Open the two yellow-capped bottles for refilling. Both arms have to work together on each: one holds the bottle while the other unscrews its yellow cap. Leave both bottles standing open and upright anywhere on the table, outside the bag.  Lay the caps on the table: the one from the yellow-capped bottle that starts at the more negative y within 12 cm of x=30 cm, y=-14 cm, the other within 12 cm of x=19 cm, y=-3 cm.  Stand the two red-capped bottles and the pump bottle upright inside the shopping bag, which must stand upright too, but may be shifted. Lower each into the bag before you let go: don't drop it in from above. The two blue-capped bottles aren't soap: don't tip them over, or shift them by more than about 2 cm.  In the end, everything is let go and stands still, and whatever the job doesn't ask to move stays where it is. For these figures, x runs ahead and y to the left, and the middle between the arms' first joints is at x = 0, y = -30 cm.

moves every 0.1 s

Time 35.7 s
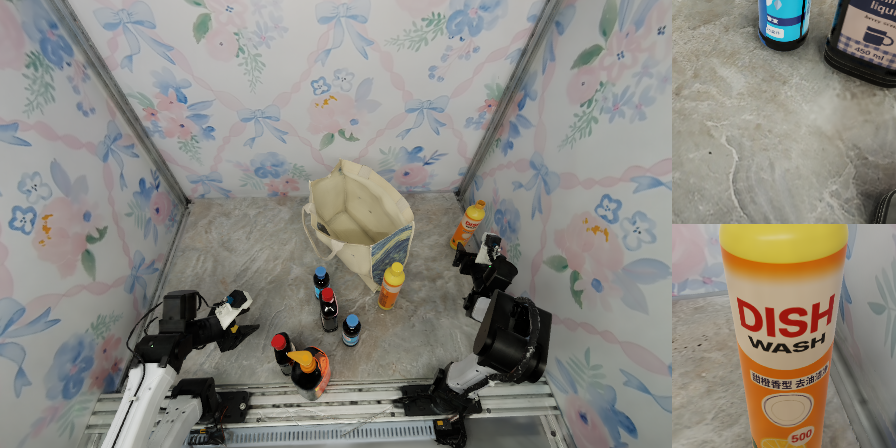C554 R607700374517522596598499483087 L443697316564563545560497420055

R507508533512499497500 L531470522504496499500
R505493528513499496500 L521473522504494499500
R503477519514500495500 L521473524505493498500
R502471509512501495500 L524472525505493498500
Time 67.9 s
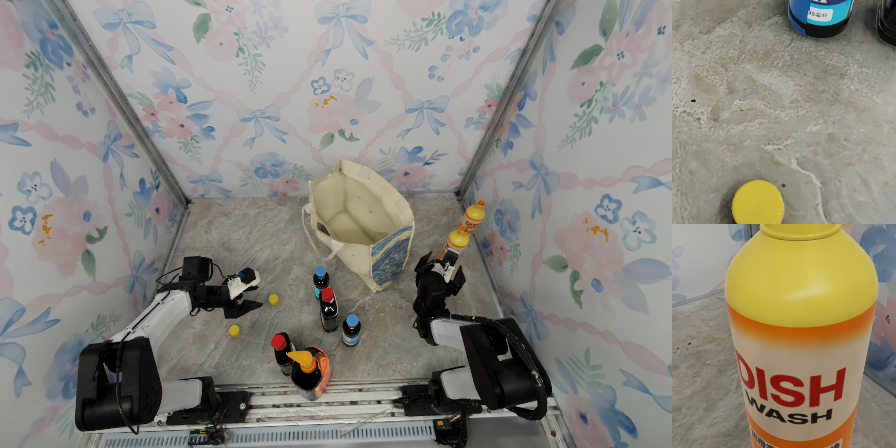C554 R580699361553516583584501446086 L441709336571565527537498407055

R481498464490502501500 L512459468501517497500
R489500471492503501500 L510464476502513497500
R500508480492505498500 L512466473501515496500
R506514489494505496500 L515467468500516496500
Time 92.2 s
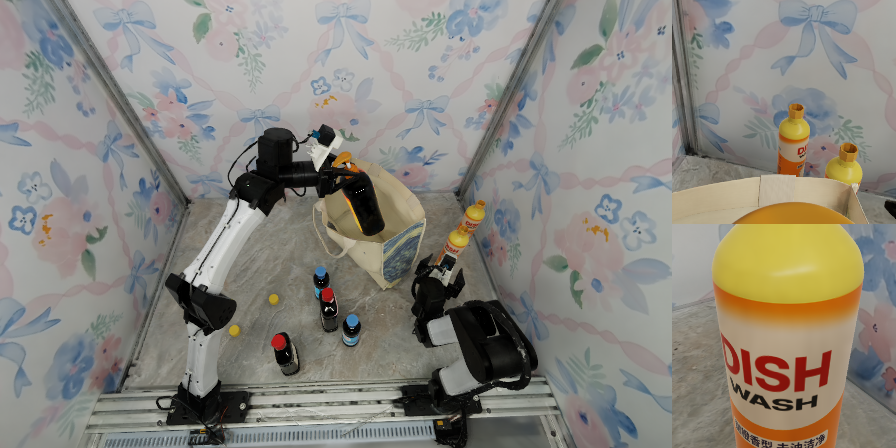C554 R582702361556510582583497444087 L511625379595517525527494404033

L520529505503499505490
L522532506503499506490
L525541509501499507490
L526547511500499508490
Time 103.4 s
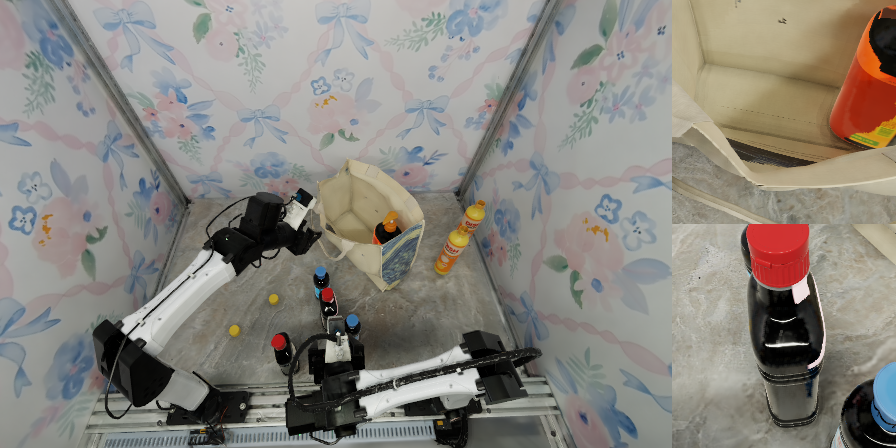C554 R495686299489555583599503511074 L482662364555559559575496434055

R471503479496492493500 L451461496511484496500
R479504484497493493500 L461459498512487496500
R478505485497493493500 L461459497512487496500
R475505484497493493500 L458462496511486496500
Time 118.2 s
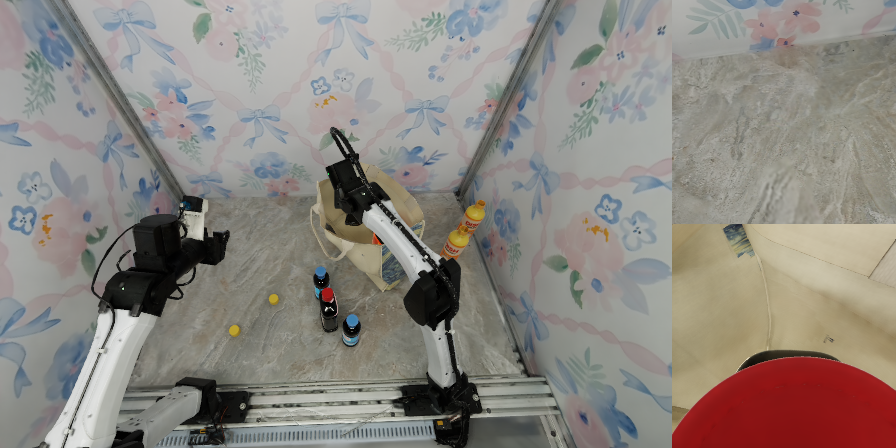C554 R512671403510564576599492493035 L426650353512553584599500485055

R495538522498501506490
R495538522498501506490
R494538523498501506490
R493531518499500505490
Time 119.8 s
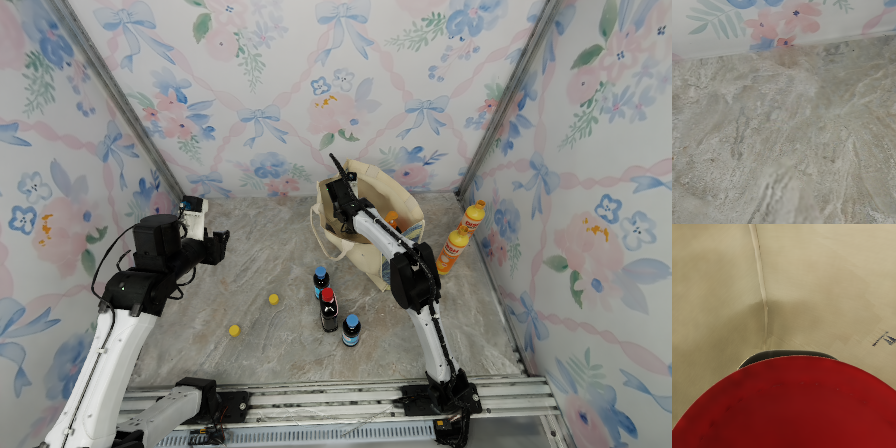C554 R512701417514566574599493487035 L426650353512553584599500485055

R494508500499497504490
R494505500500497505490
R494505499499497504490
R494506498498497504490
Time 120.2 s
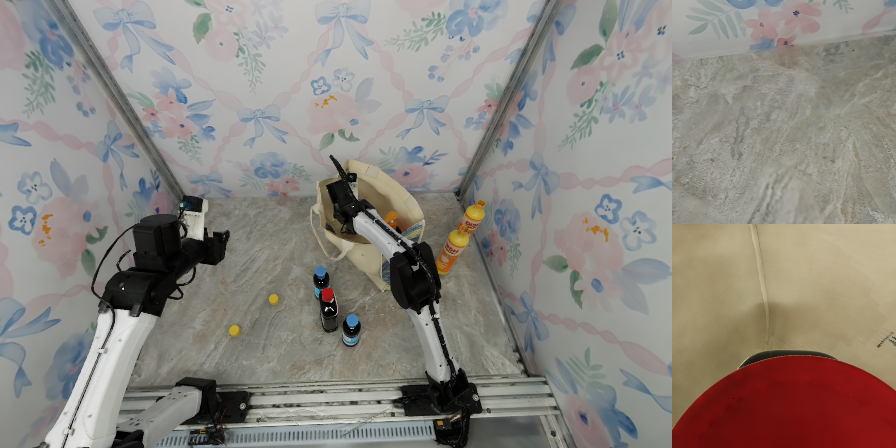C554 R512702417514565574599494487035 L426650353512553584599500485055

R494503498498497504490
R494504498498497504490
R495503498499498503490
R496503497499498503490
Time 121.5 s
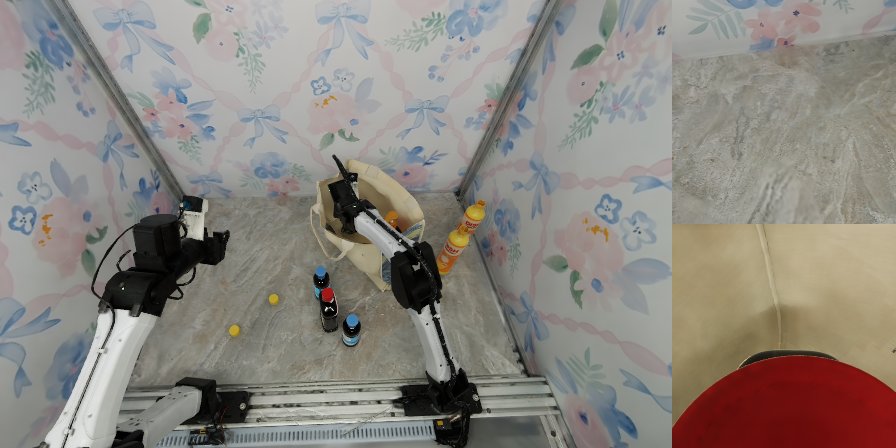C554 R511702418510566575599499488035 L426650353512553584599500485055

R500502496
R500502496
R500502497
R501502498
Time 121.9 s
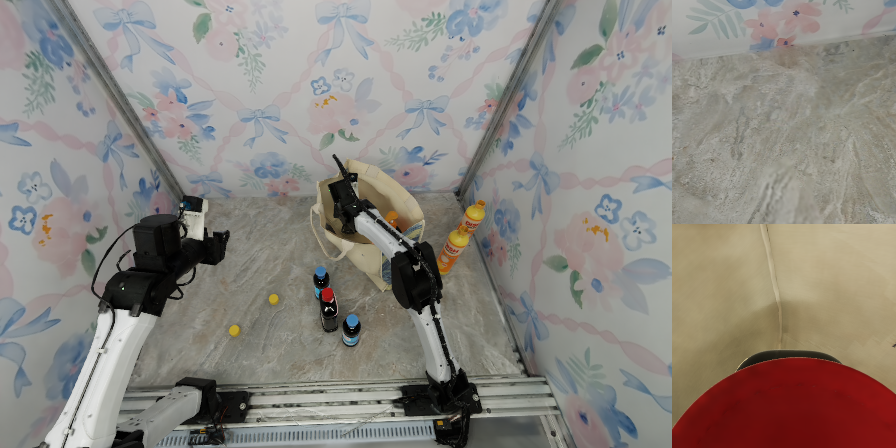C554 R511702418510566574599499488035 L426650353512553584599500485055

R501502498
R501502498
R501502499499500499525
R501502499499500499525
R500502499500500499522
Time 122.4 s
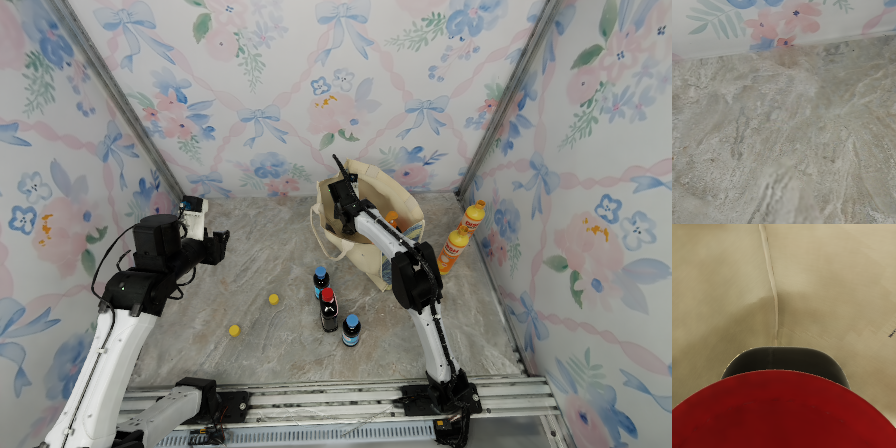C554 R511702417510568573599498488058 L426650353512553584599500485055

R500501502
R499500503
R500500503
R497493496
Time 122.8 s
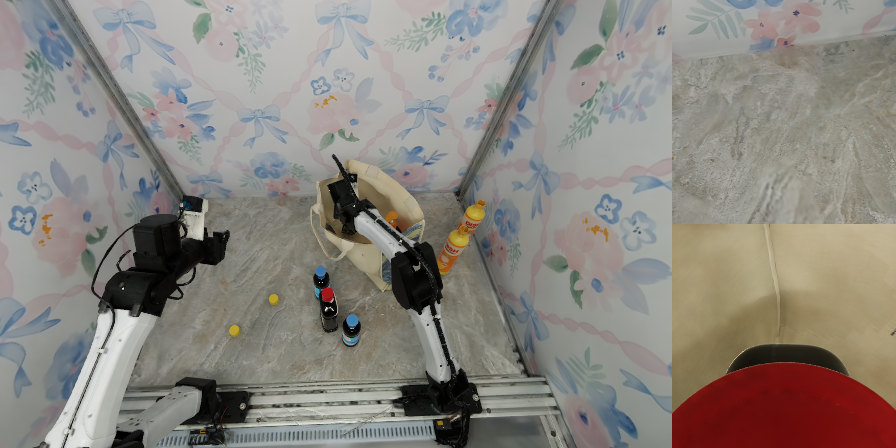C554 R511702416510568573599498489058 L426650353512553584599500485055

R495486489
R494478483
R496472479
R502470476499501500500
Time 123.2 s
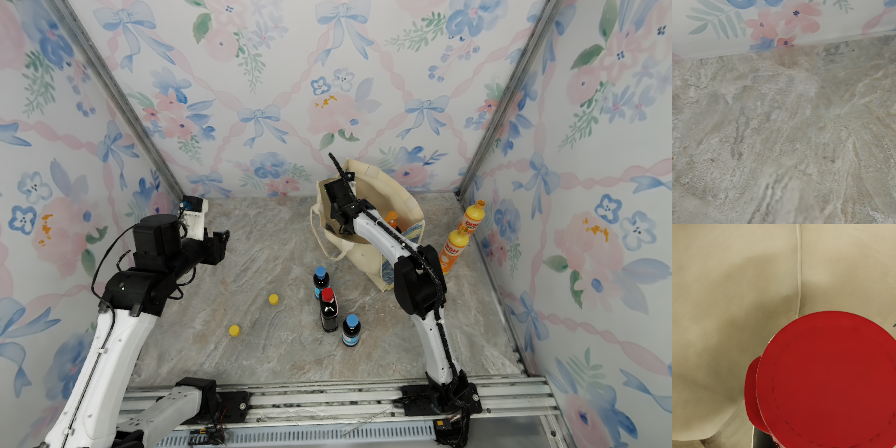C554 R508696412508566575600499491058 L426650353512553584599500485055

R507473474497502499500
R510472469495501499500
R510472465494500498500
R506470456491499498500
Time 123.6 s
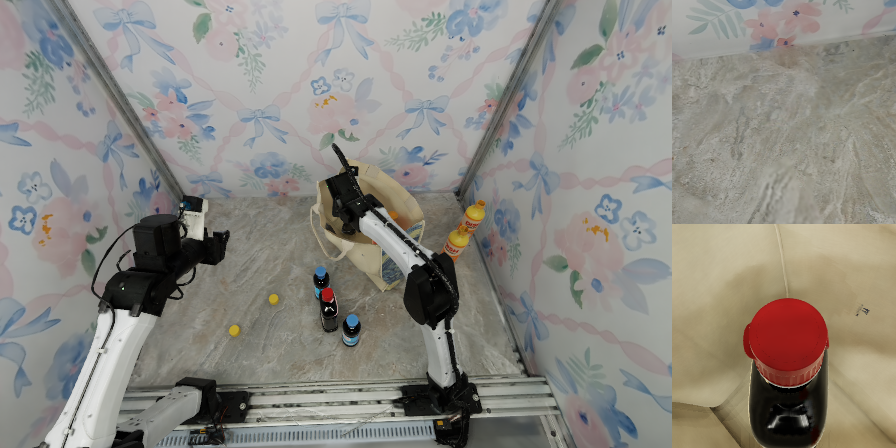C554 R510682403507566575600500491058 L426650353512553584599500485055

R501468450489498499500
R496474450488498499500
R493478452489498500500
R492484454489498500500
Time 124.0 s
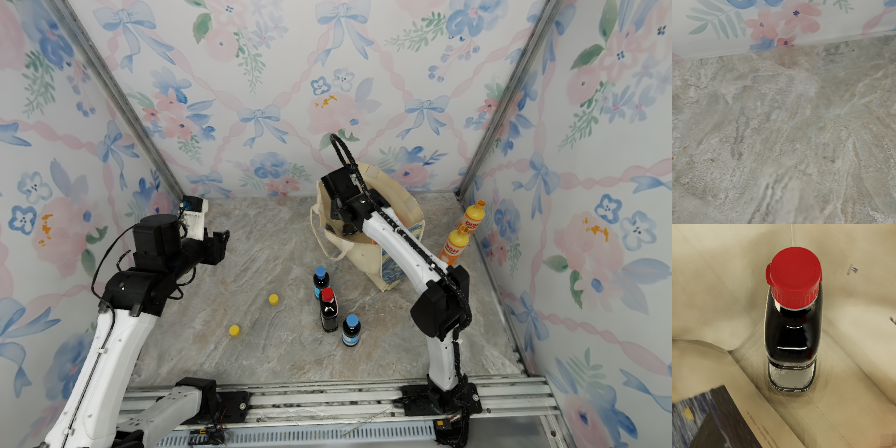C554 R508670389504571570600499495058 L426650353512553584599500485055

R496495468490499499500
R495496468490499499500
R494496465490499499500
R490492459490499500500
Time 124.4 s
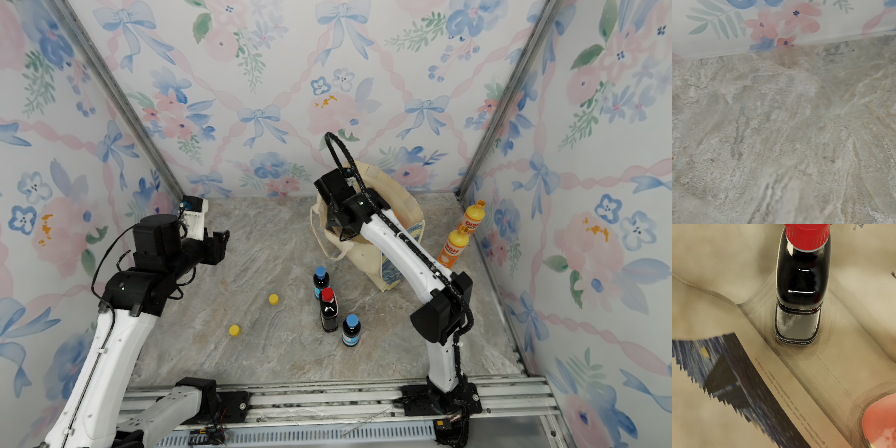C554 R505666379503576565600498498058 L426650353512553584599500485055

R493493468492499500500
R494494466493499500500
R496498463492500500500
R492499457491499499500
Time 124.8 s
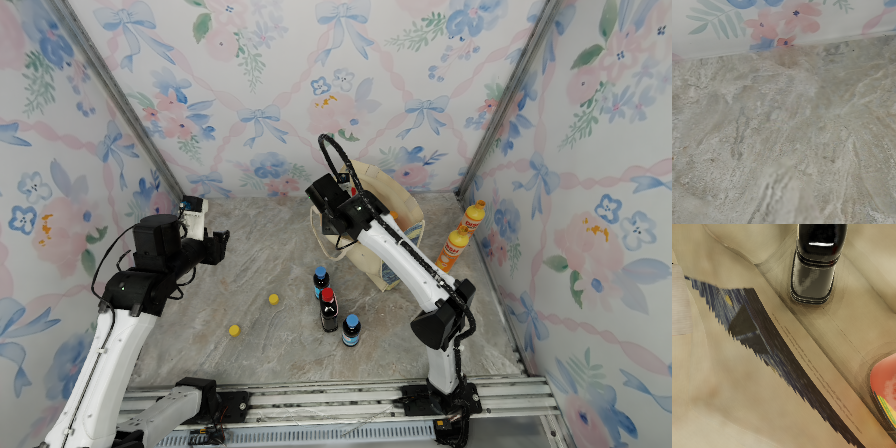C554 R502663368501579562600498501058 L426650353512553584599500485055

R489504453490498499500
R491509453490499499500
R494513454490499499500
R496519454490500499500
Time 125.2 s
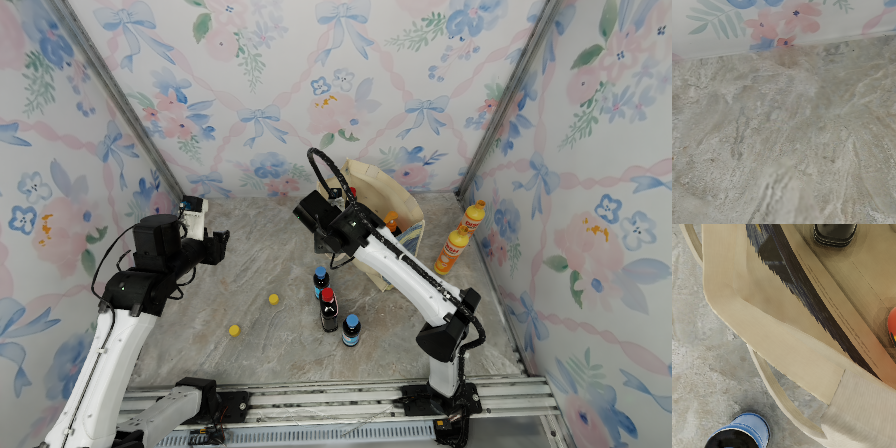C554 R498663353498582557600499505058 L426650353512553584599500485055

R495522456490500499500
R494525456490500499500
R497519471492501499500
R497520471492501499500
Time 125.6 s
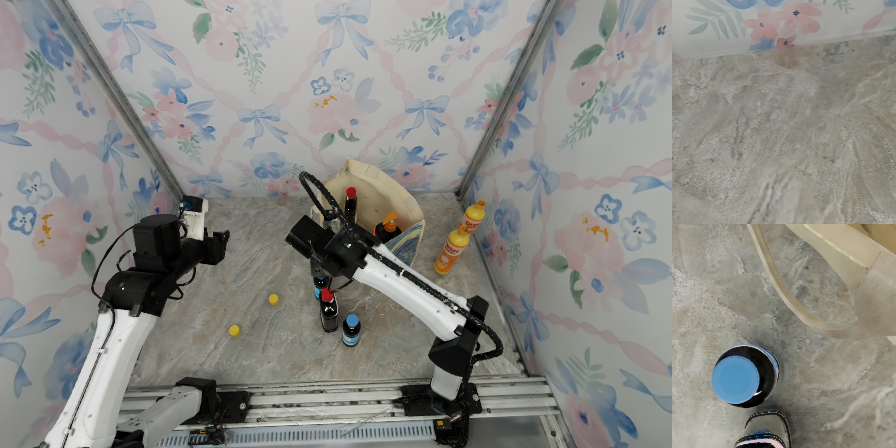C554 R496667341497586551600499509058 L426650353512553584599500485055

R497520470493501498500
R495523464492499498500
R495519470493500499500
R498517477494501499500
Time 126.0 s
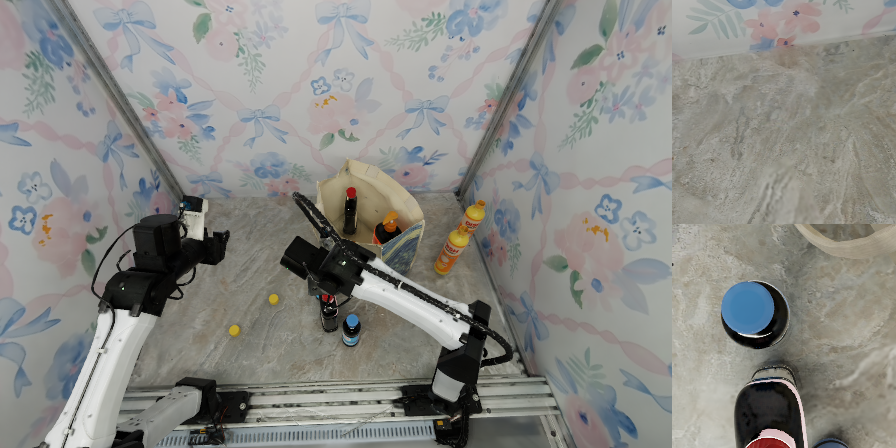C554 R494672331496589546599498511058 L426650353512553584599500485055

R499516482495502499500
R499517482495501499500
R498515484495501499500
R499513487496501499500
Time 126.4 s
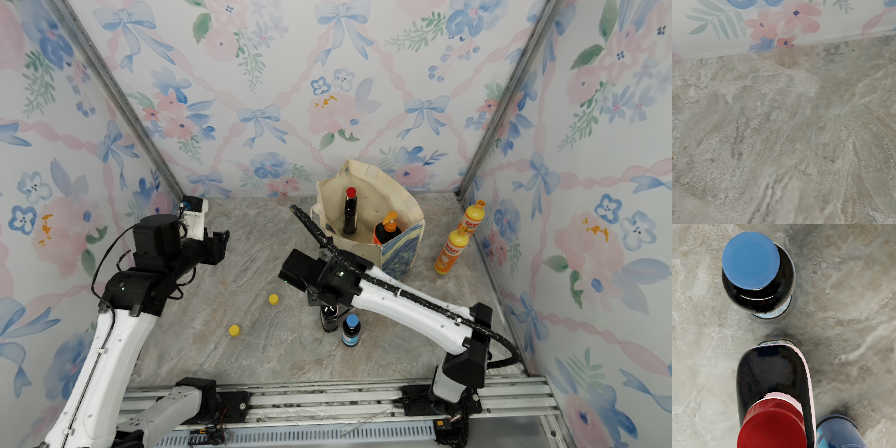C554 R494675325496590544599499511058 L426650353512553584599500485055

R499511490496501499500
R500512490496501498500
R500511490497501498500
R500512490497501498500
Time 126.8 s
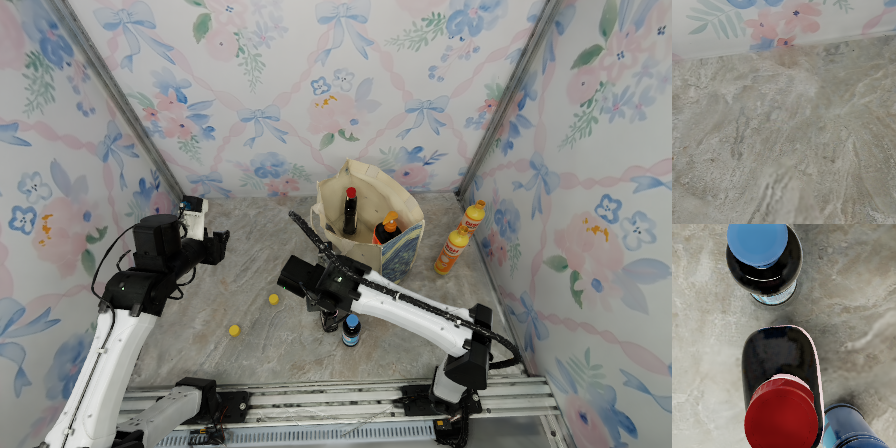C554 R493677323496591542599499512058 L426650353512553584599500485055

R501510491497501498500
R501508494497501498500
R502507497497501498500
R502507497497501498500
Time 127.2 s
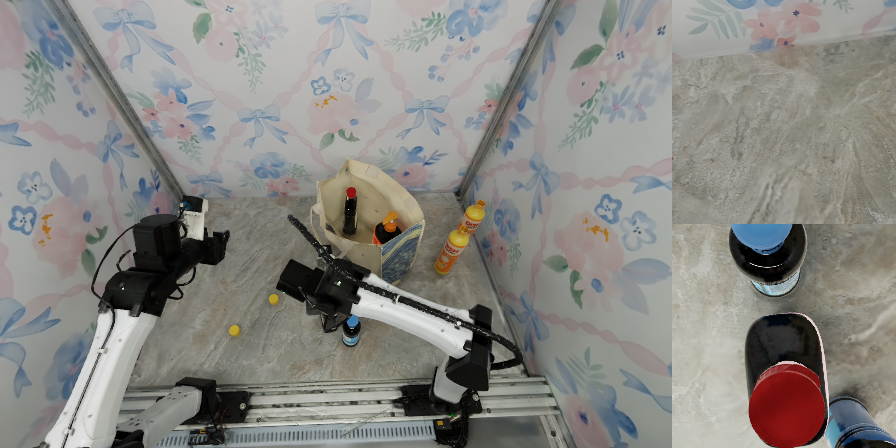C554 R493678321496591542599499512058 L426650353512553584599500485055

R502506498498501498500
R502506498498501498500
R502506498498501498500
R502505498
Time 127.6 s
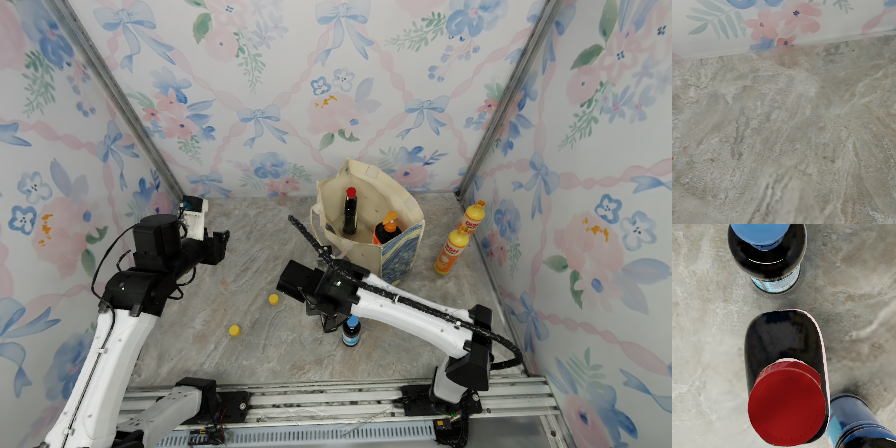C554 R493678321496591541599500511058 L426650353512553584599500485055

R502504499
R502503499
R501503500
R501503500
R501503500
R500503500
R500502501
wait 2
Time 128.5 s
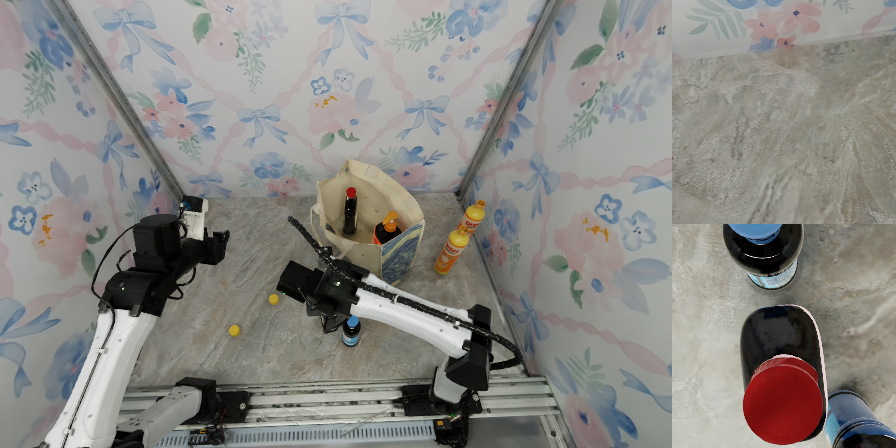C554 R493679321497591540599499511058 L426650353512553584599500485055

hold
hold
hold
hold
R499513506500499500515
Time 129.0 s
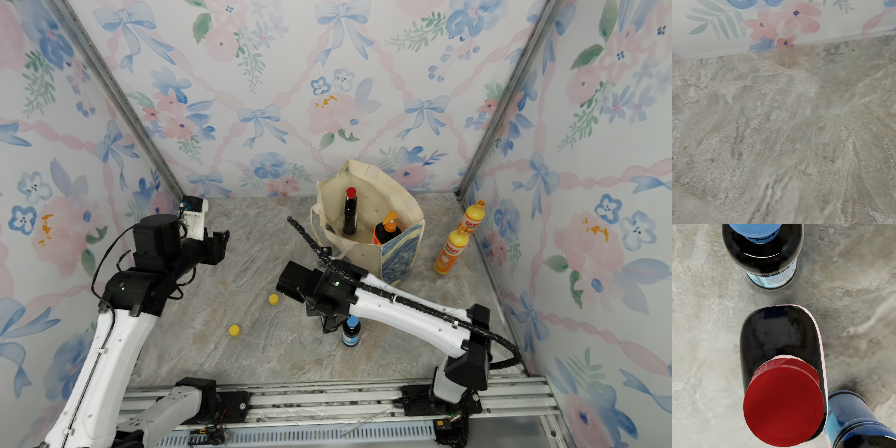C554 R493680321497592540599498511062 L426650353512553584599500485055

R499527511500498500515
R498525510500498500508
R494523514502498503500
R489519516503498505500
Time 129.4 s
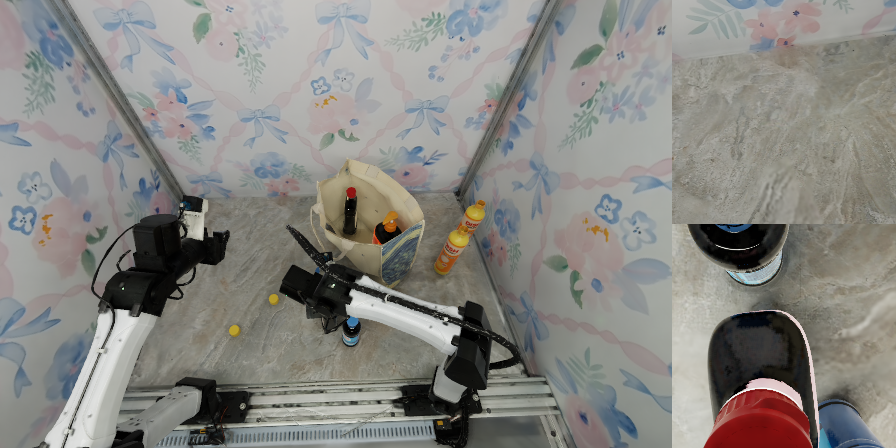C554 R495690323501592538599495511073 L426650353512553584599500485055

R491520514502498504500
R492517514502498504500
R491515514502497504500
R492515512502497503500
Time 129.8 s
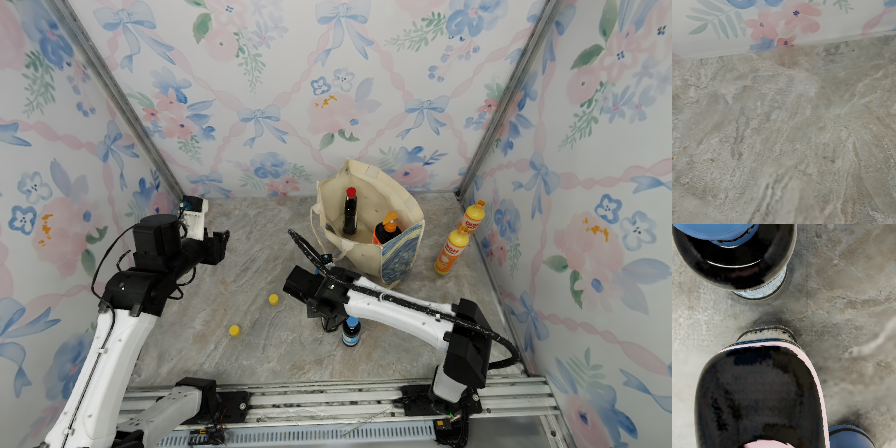C554 R494696326499592538599496512073 L426650353512553584599500485055

R493512511502498503500
R493509510502498502500
R494508509502498502500
R494508508
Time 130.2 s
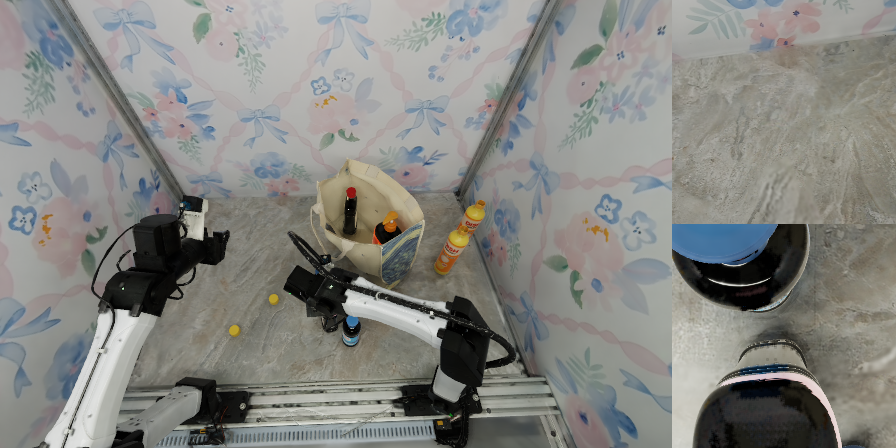C554 R493700328499592539599496512073 L426650353512553584599500485055

R496508507
R496507508
R496506507
R496504506
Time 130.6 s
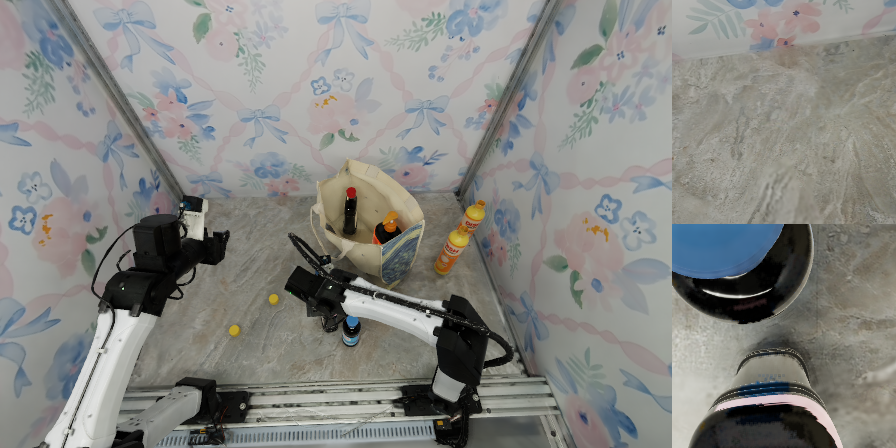C554 R493702329498592539599496512073 L426650353512553584599500485055

R496502505
R497500504
R497500504
R498500503
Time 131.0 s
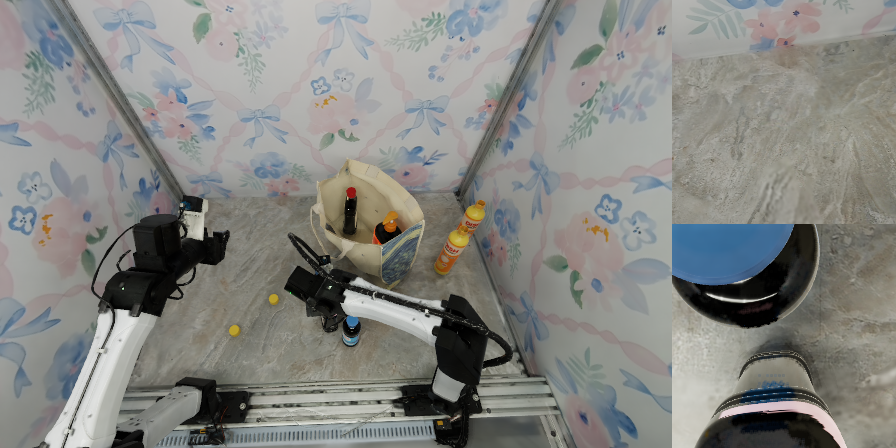C554 R493702329498592539599497513073 L426650353512553584599500485055

R498500503
R498500503
R499500502
hold
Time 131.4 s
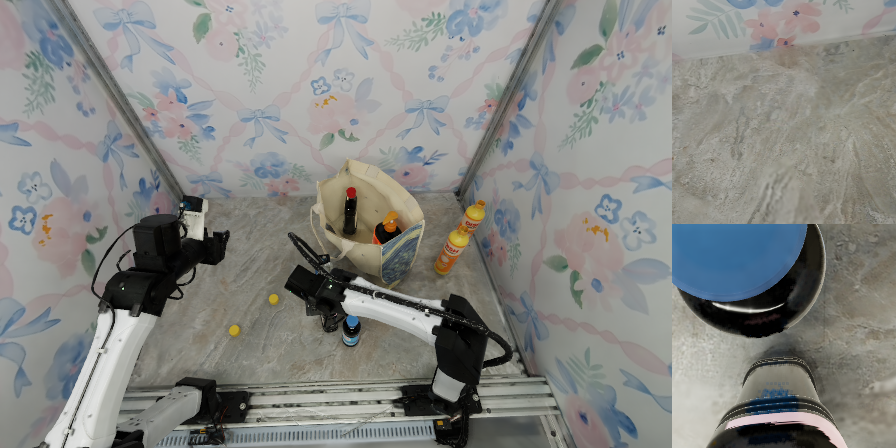C554 R492702330497592540599498513073 L426650353512553584599500485055

hold
hold
hold
R500500499500501500460
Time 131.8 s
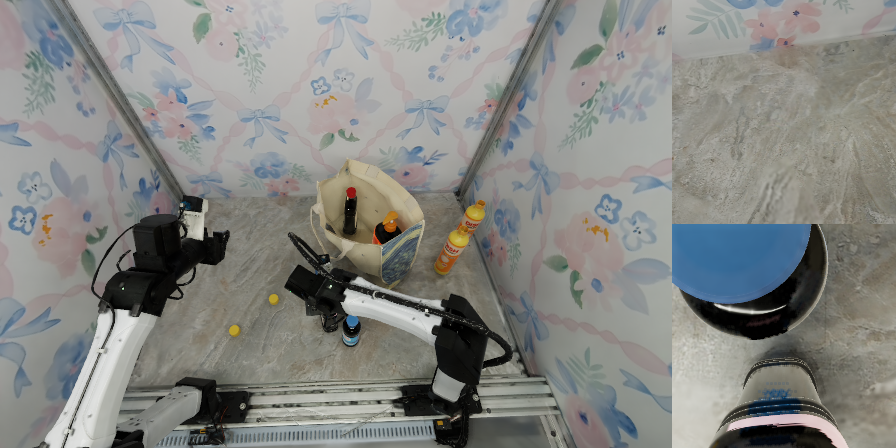C554 R492702330497592540599498514064 L426650353512553584599500485055

R500500499500501500460
R500500500500501500460
R500500499499500500460
R500500499499500500460
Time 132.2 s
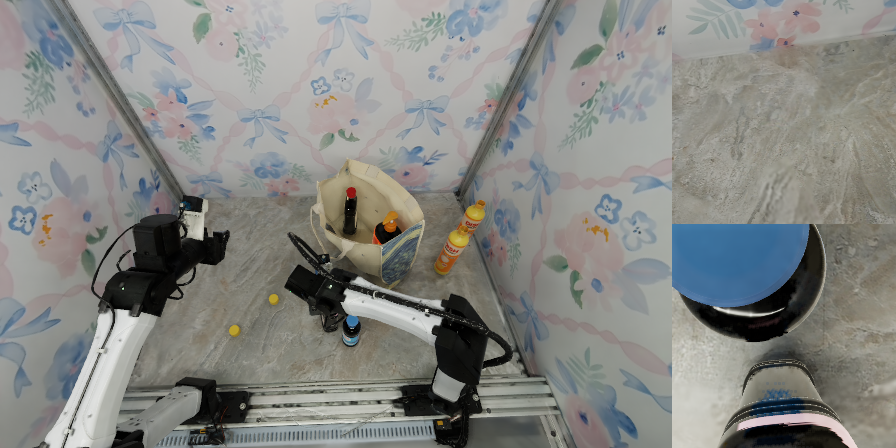C554 R492702330497591541599497514042 L426650353512553584599500485055

R500500499499500501460
hold
R497493503502501503490
R494485506505501505490
R494470506505501505490
R494454505505501505490
R492437503506500505490
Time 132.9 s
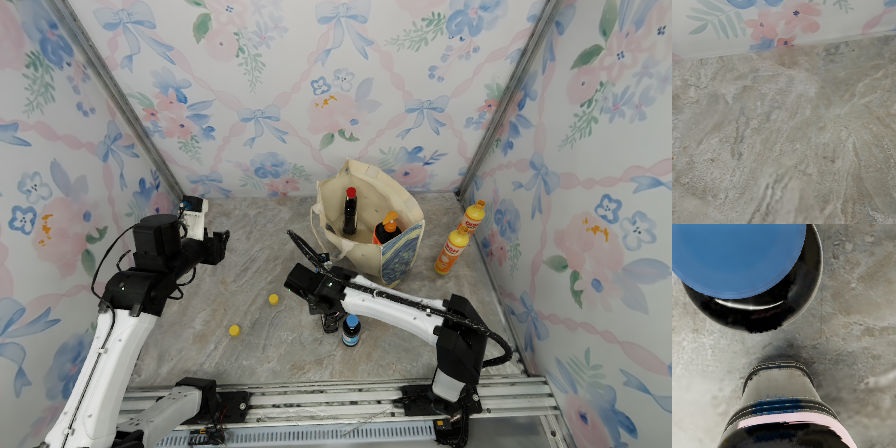C554 R492701330497592539599497514041 L426650353512553584599500485055

R491425503508499506490
R495422501510498506490
R500424497510497503490
R507426496511495501490
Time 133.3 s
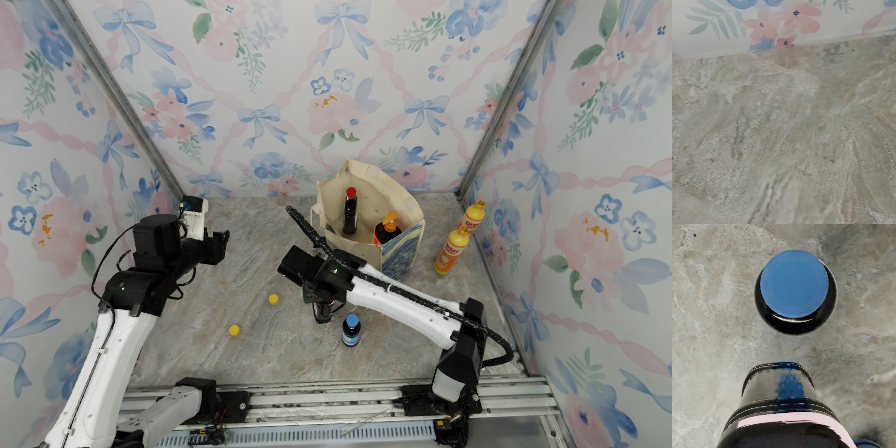C554 R489679329491590542599503516040 L426650353512553584599500485055

R511425500513494501490
R518423506516493501490
R522419511519491501490
R526417520522490501490
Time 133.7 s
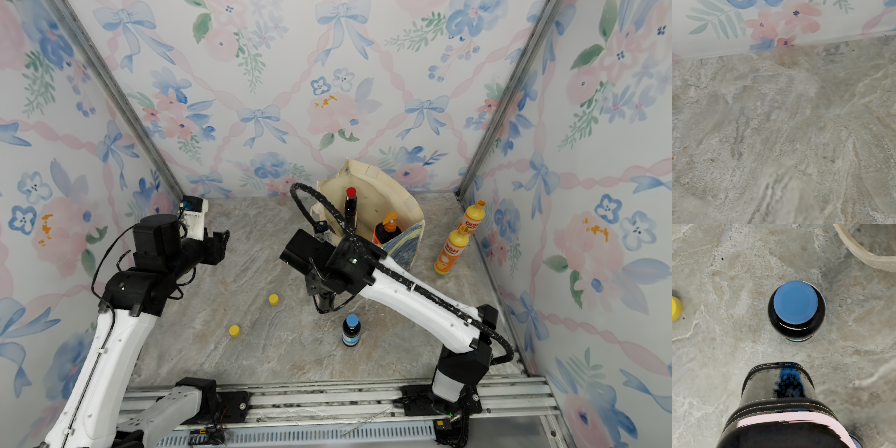C554 R492660329485587547597503525040 L426650353512553584599500485055

R529415527524489502490
R525436525520493501490
R524442529520494501490
R522445532520493501490
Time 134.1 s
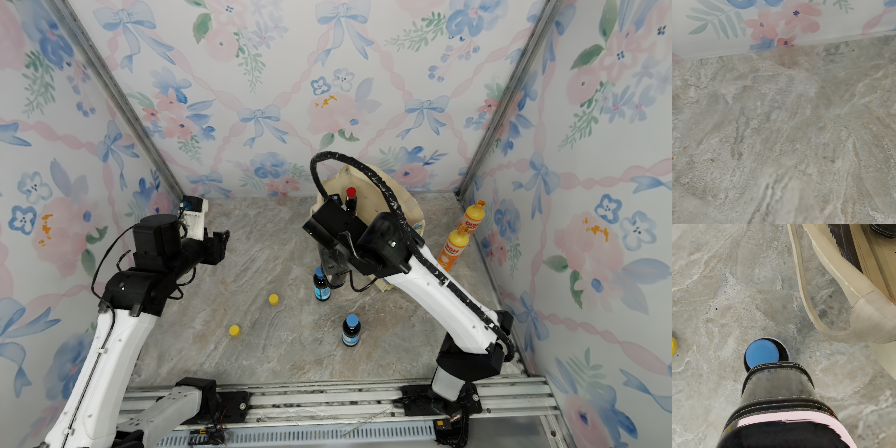C554 R499645336481581556594500533040 L426650353512553584599500485055

R518450531518493503490
R514455527517495505490
R508463519515495506490
R501466515513495507490
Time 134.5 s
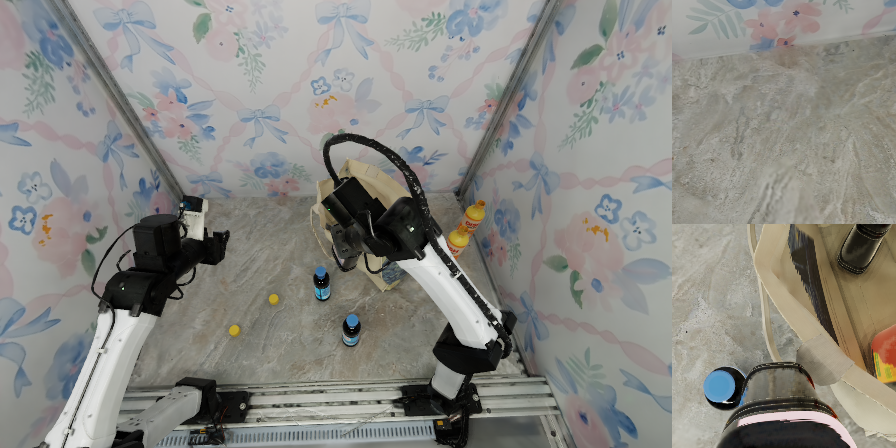C554 R505641343481578559593495536040 L426650353512553584599500485055

R499465514513496508490
R499463515514497509490
R500462515515498509490
R500463515515499509490
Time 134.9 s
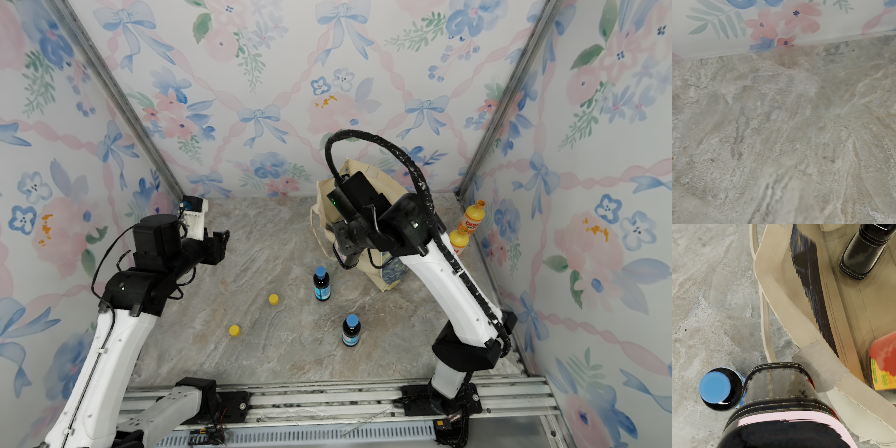C554 R506640344479579558592494540040 L426650353512553584599500485055

R499463514515499510490
R497463513515500511490
R496463512515500511490
R495463510515500511490
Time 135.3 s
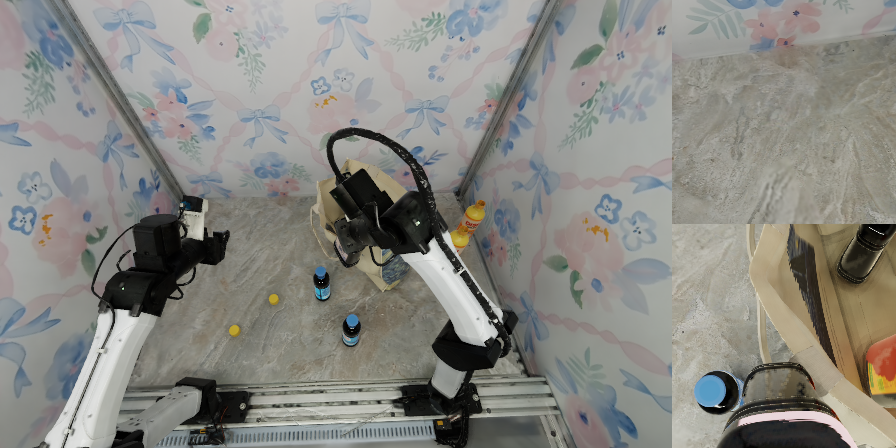C554 R506640346479578558591494541040 L426650353512553584599500485055

R496464510514500510490
R497464510514501510490
R497465509513501510490
R497470508512501509490
